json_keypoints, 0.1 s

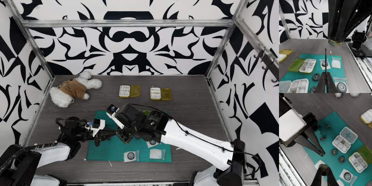R 206 27 245, 38 45 -81, 78 -62 2, 7. L 222 62 177, 8 -99 -7, -100 -8 -1, 1. Camera -109 -33 892, 62 -3 -79, -2 -100 2
{"right": {"points": [160.3, -26.8, 342.0, 195.2, 35.4, 244.6, 216.4, 18.4, 245.1]}, "left": {"points": [212.5, 180.9, 185.1, 211.6, 60.8, 177.0, 232.3, 62.4, 177.2]}}

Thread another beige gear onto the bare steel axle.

{"right": {"points": [154.6, -19.1, 352.4, 199.4, 43.1, 259.6, 214.0, 29.2, 259.4]}, "left": {"points": [212.8, 179.0, 184.9, 211.1, 58.9, 176.4, 231.1, 60.2, 176.4]}}
